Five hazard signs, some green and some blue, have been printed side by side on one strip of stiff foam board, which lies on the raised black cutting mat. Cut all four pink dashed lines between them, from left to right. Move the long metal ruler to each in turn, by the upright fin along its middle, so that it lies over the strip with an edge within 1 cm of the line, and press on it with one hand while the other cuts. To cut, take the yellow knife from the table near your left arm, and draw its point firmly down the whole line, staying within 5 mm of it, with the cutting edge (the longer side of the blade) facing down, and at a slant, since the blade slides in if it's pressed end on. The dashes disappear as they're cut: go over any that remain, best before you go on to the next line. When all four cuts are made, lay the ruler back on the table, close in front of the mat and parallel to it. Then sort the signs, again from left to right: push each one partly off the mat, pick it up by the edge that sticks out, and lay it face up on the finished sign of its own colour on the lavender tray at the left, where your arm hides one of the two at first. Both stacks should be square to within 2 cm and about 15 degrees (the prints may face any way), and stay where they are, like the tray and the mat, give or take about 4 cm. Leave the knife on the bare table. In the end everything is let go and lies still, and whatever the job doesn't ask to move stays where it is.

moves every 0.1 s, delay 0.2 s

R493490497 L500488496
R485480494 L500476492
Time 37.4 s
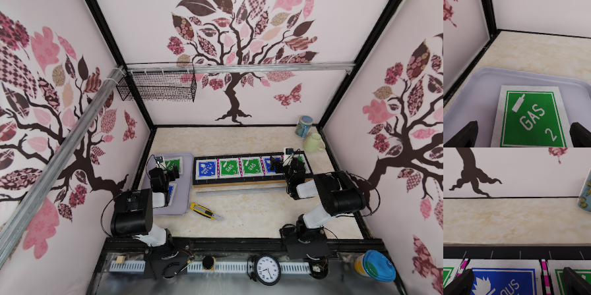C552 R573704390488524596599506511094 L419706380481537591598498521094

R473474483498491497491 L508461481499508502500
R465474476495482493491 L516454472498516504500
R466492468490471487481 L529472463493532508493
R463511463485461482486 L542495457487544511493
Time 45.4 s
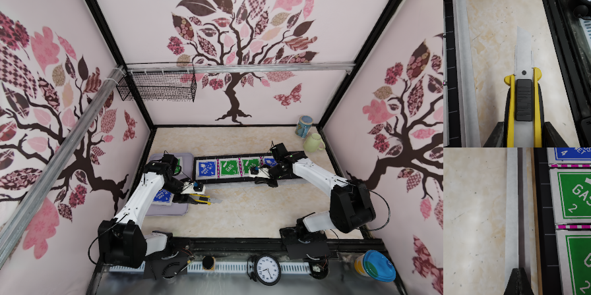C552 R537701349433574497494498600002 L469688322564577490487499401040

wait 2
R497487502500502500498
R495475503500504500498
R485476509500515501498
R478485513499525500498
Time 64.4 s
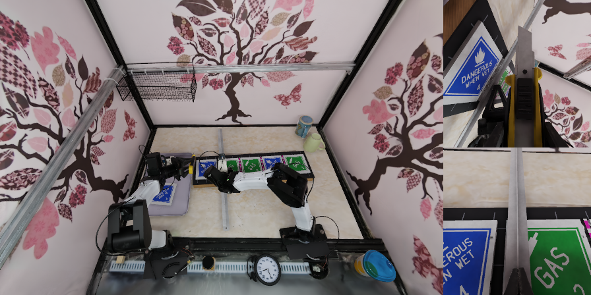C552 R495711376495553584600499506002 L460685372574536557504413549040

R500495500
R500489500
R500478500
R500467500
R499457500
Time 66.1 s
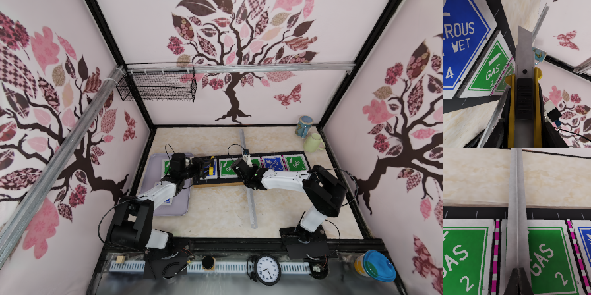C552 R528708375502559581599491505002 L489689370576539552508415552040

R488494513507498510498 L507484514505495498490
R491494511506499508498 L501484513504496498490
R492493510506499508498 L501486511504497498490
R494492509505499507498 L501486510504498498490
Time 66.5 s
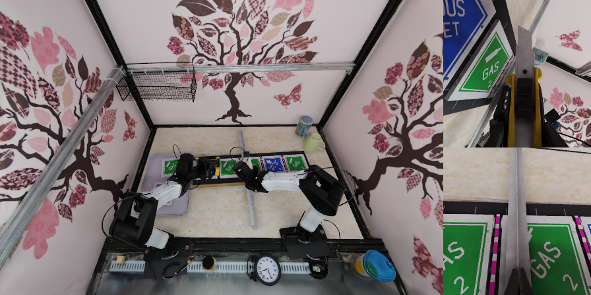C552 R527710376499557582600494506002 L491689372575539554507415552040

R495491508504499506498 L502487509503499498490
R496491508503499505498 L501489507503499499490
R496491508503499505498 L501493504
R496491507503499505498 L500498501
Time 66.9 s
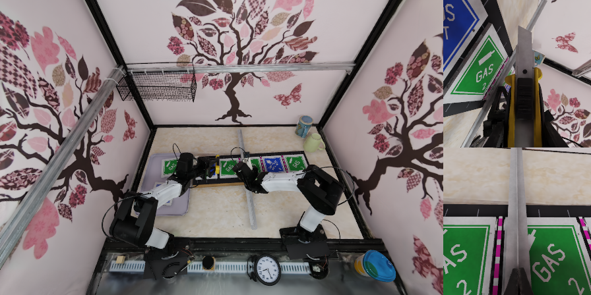C552 R526710376498556583600495506002 L492686374574536556505413550040

R496491507503499505498
R496491506503500504498
R496491505503500504498
R496492504503500503498
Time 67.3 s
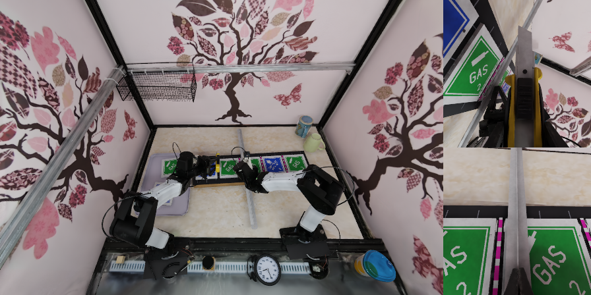C552 R526710377497556583600497506002 L492686374574536556505413549040

R497493503
R499494502
R500496501
R500496500
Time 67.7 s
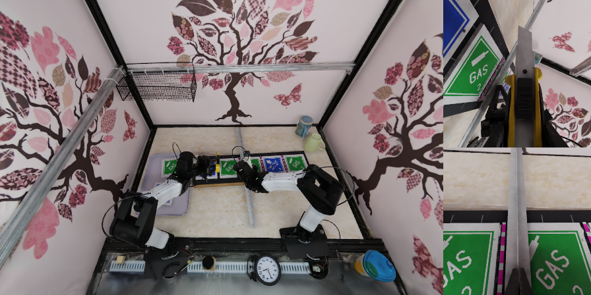C552 R525709378495554584600499507002 L492686374574536556505413549040

R500497500
R500497500
R500497500
R500497500
R500497500
R500497500
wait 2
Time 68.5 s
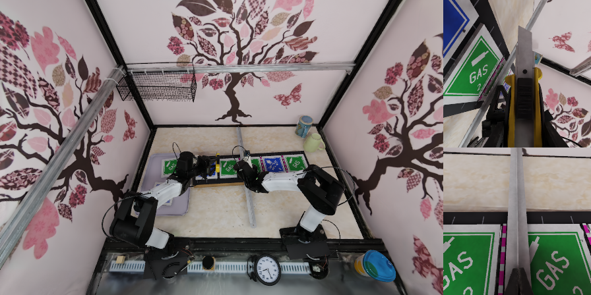C552 R525708378495554584600499506002 L492686374574536556505413549040

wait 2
R501504499
R501507498
R501509497
R502511497
R503511497500500500514
R502510498500500500514
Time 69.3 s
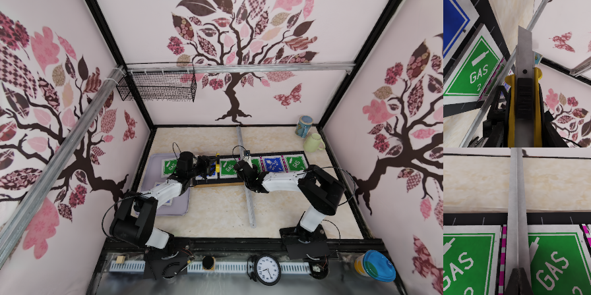C552 R525708378495553584600499506002 L492686374574536556505413549040

R501509498500500500511
R502511497
R503514495497499497500
R504515494496499497500
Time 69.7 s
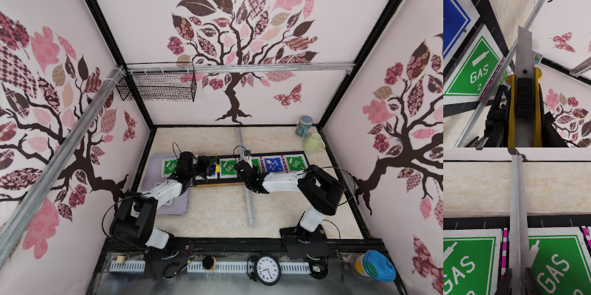C552 R525707379494550586600502505015 L492686374574536556505413549040

R503506494496499497513
R502496496497499497513
R501483497497499498507
R499469498
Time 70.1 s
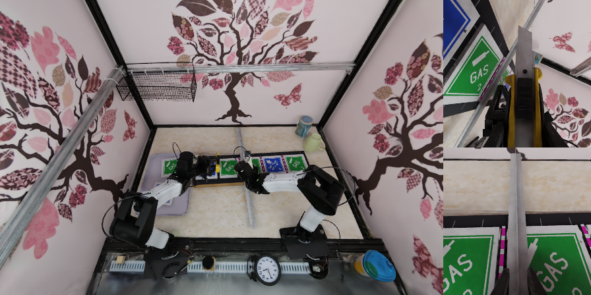C552 R526709378495552585600500505027 L492686374574536556505413549040

R497464500
R497469499
R503486499498496498505
R507497500497492497505
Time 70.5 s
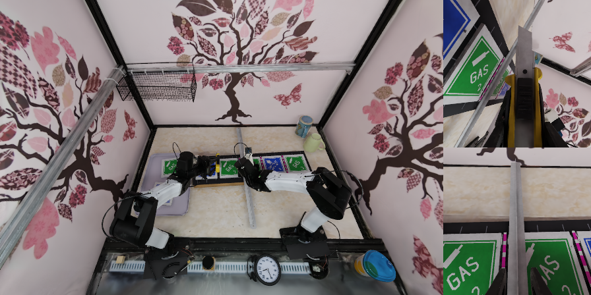C552 R526699378495551586600501505027 L492686374574536556505413549040

R510501502497486497510 L512501501
R513504504498481497508 L523503501
R510503505499477498512 L541507502
R504501506500474499508 L553512505
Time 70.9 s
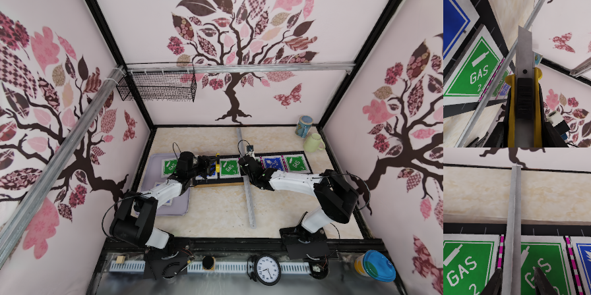C552 R531699379491553584599498512039 L494685374574536557506413548040

R500499506501472499512 L555515508499497498490
R499498505501471500509 L553513510499496498490
R494503502502476500505 L539510511500494497490
R489509499502482501500 L529508511501494497490
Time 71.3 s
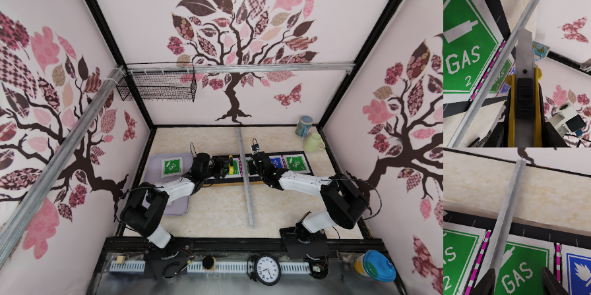C552 R538701382475555580594495533054 L514690373576538553509414549040

R486514497502488502500 L518509510501495497490
R488518498501492502500 L514511509500496498490
R491517500500494502500 L511509508500496498490
R492513501500495502500 L511508505500497498490
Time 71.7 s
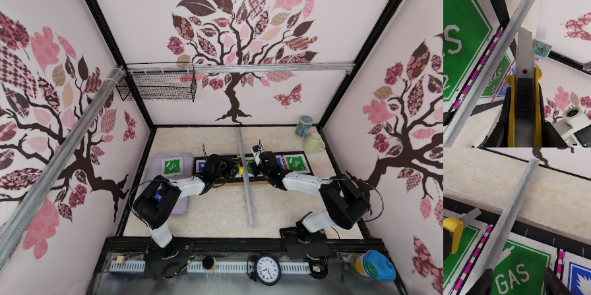C552 R537705382468555578591494541054 L520692375575537555507413549040

R492506501501496503500 L508505503
R492503500501496502500 L504505504
R494502500500497502500 L502504504
R494502500499497502500 L502505503
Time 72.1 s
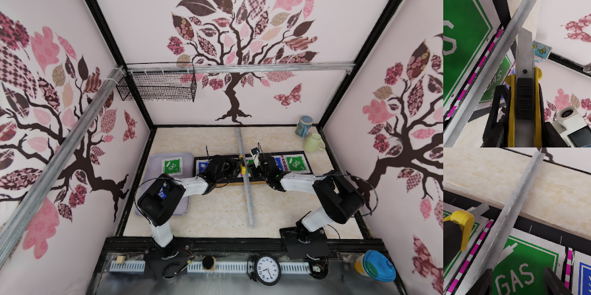C552 R536708382467554578591494542054 L522693375574536556506413549040

R495503499499497501500 L502505503
R495504499499497501500 L502505503
R495503499 L502505502
R497502499 L502503501
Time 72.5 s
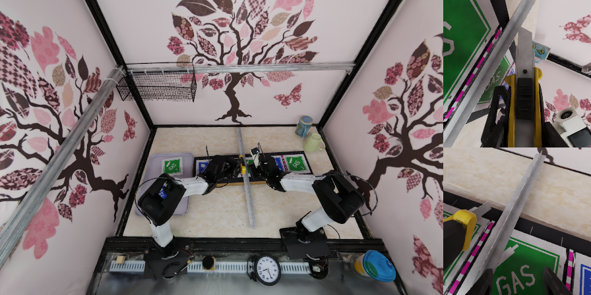C552 R536708382466553577590495543054 L523694376574536557505413549040

R498500499
hold
hold
hold
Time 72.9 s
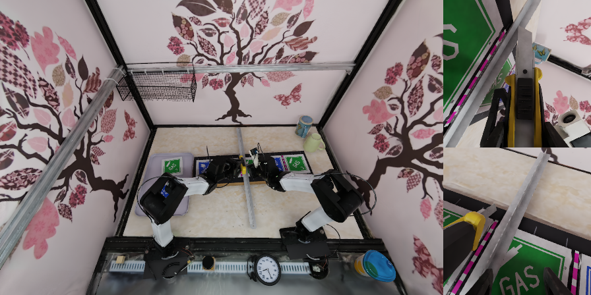C552 R535709382464554577589496544054 L523694376574535557504413549040

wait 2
R500504498 L501502499
R499508497 L503504498
R500512497 L503503498
R499515498 L501502499
R500513497499499499500
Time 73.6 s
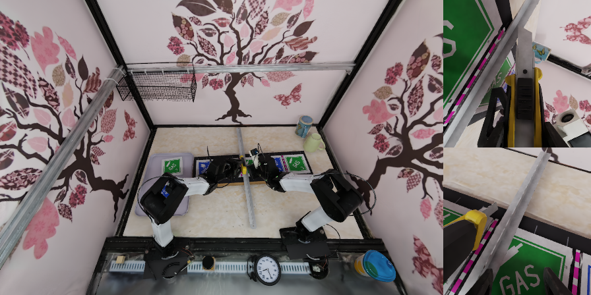C552 R535711381465554576589496545054 L524695375574536557504413549040

R500511496498499499500
R503515493495499497500
R505519490494500495500
R505519490494500495500 L499504500
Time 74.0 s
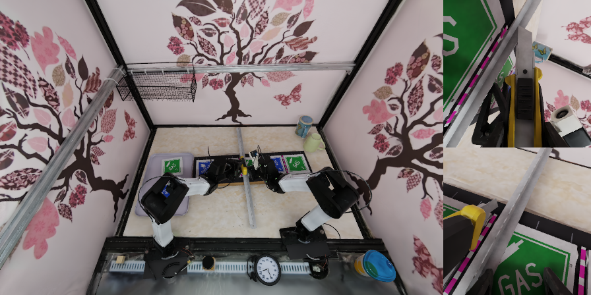C552 R535712381464553577589496545054 L524695375574536557504413549040

R505519491494500495500 L499508499
R504519490493499495500 L499511496
R505519490493499495500 L499515492
R505519490493499495500 L498515486
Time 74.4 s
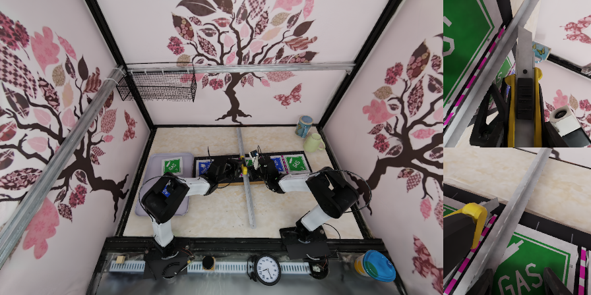C552 R535712382464553577589496545054 L524695376574534557503412548040

R505519490493499495500 L498515481497500502490
R505518490493500495500 L497517477496500503490
R505518490493500495500 L495518474495500504490
R505517491494500496500 L495513471496500503490
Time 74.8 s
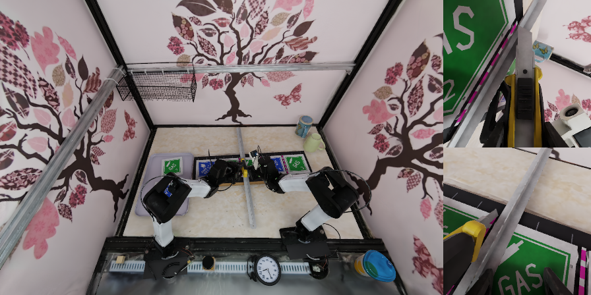C552 R535712382464553577589496545054 L525699372574536557504413549040

R504517491494499496500 L494513466494500503490
R504516491494499496500 L495514463493501503490
R504516491494499496500 L495512465494500503490
R505516491494500495500 L493512467495500504490
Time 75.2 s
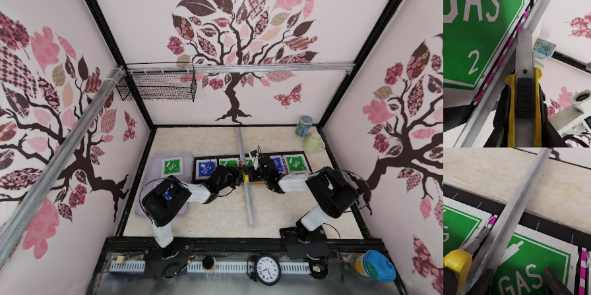C552 R535712382464553577589496545054 L526699365574535557504412548040

R505516491494500495500 L493513467495500504490
R505516491494500495500 L493513467495500503490
R505516491494499496500 L493513467495499503490
R504516491494499496500 L493513467495499503490
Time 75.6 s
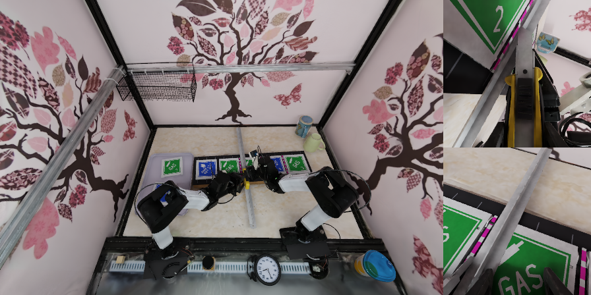C552 R535712382464553577589496544054 L526699356574536557505413548040

R504516491494499496500 L493513468495499504490
R505516491494500496500 L492513469495499504490
R505516491494500495500 L492513469495500504490
R505516491494500495500 L494506472497500502490
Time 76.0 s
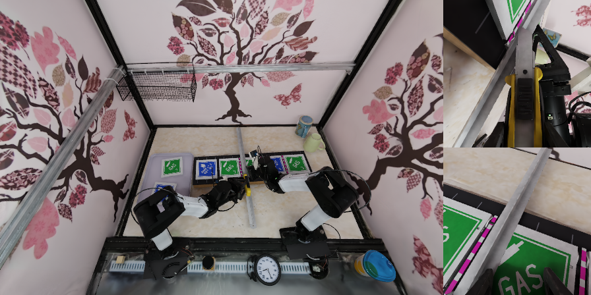C552 R535712382464553577589496544054 L527699347574535558505412548040

R505516491494499496500 L495501476498500500490
R504516491494499496500 L496498481
R505516491494499496500 L496492486
R505516491494500495500 L495487488
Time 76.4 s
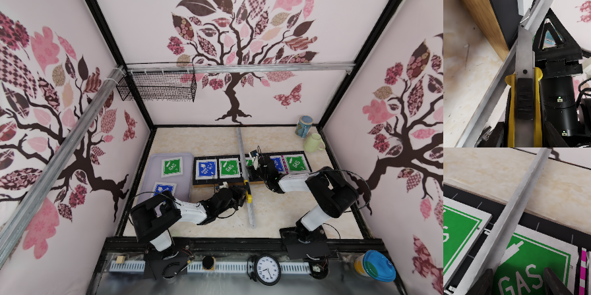C552 R535712382464553577589496544054 L527699341574536557504413549040

R505516491494500495500 L495483490
R501498499499500500500 L480475503
R496479508505500504500 L466469517499499503490
R497475506504500503500 L455476534499499503490
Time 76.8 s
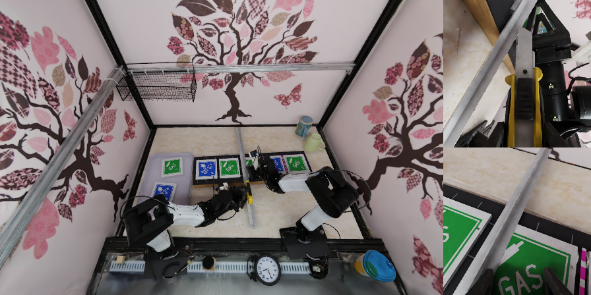C552 R535712382464552577589496544054 L527693338575534556503413549040

R499470504502500502500 L451487543499501504490
R500466503 L453504543498504506490
R500462503502501502500 L456510539497507507490
R498459507504501503500 L460506537498510505490
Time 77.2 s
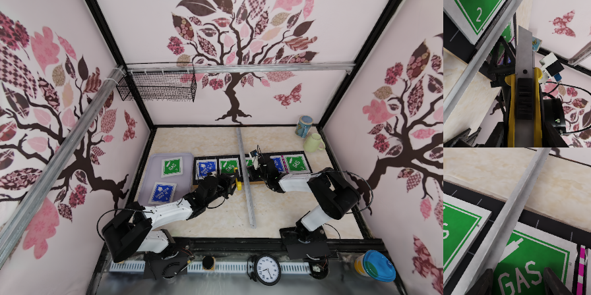C552 R536712380466557574589495545054 L509684355570532564497412548040

R495455511507501505500 L463503538499511503490
R493456514509501507500 L470503530499511502490
R492459515511501508500 L477503522499510502490
R491459517512501509500 L492502506499510501490
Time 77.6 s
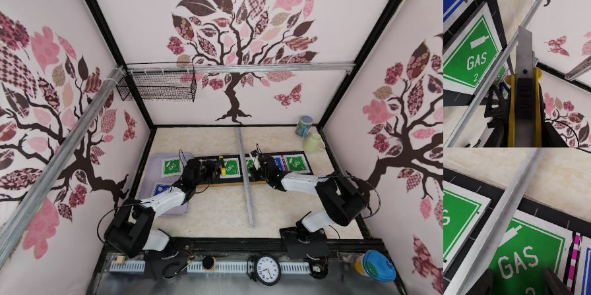C552 R538711377468564570589494546054 L493685373569535564499412548040

R490457518513501509500 L500502497499509501490
R490457519513501510500 L503503492499507501490
R489456519513501510500 L502504493498505501490
R490459518513501509500 L501504494498504501490
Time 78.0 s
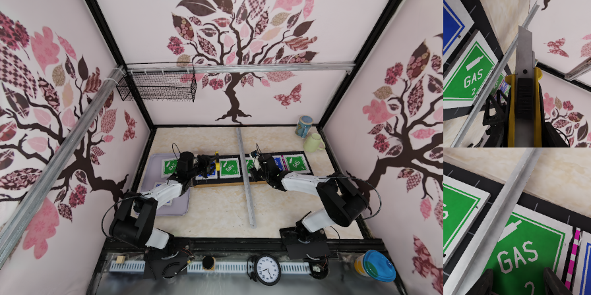C552 R538711376469565570589494546054 L491684375572534560502412548040

R492470514510501507500 L500504495498503501490
R495483509506501505500 L499503496
R498493505503500503500 L499502498
R499497503
